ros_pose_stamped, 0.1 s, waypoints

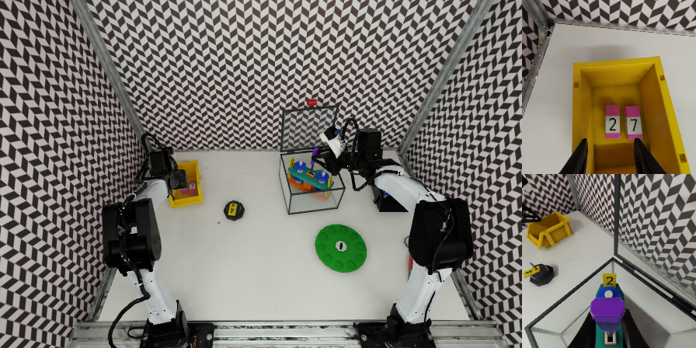R 501 -123 223, 54 74 -40, 80 -60 -2, 21. L 500 385 109, 68 9 -72, 13 -99 0, 42. Camera -117 62 886, 63 1 -77, 0 -100 -1
right_pose: {position: {x: 0.5014, y: -0.1233, z: 0.2226}, orientation: {x: -0.752, y: -0.370, z: -0.484, w: 0.252}}
right_gripper: {position: 0.0213}
left_pose: {position: {x: 0.5001, y: 0.3852, z: 0.1092}, orientation: {x: -0.927, y: -0.060, z: -0.370, w: 0.025}}
left_gripper: {position: 0.0421}

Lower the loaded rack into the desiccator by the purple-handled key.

right_pose: {position: {x: 0.5074, y: -0.1233, z: 0.2006}, orientation: {x: -0.745, y: -0.372, z: -0.494, w: 0.250}}
right_gripper: {position: 0.0048}
left_pose: {position: {x: 0.5001, y: 0.3852, z: 0.1089}, orientation: {x: -0.926, y: -0.061, z: -0.371, w: 0.025}}
left_gripper: {position: 0.0419}
